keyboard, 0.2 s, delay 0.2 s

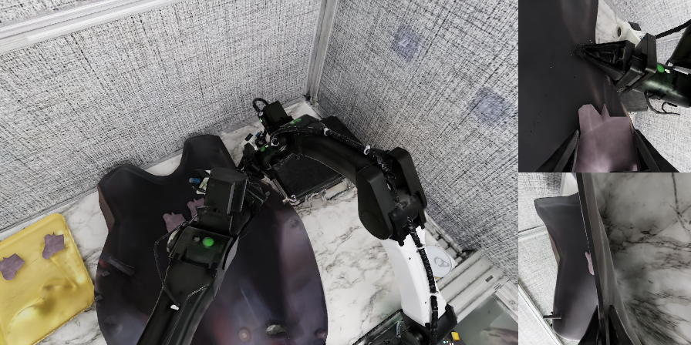R -66 641 384, -78 57 -25, 60 79 -10, 8. L -25 564 290, 25 66 71, 54 -70 47, 51. Camera 752, -1 85 53, 100 1 0

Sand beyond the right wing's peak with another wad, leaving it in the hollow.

R> a1 s1 x6 L> d3 r8 w8 i3 e2 j6 x40
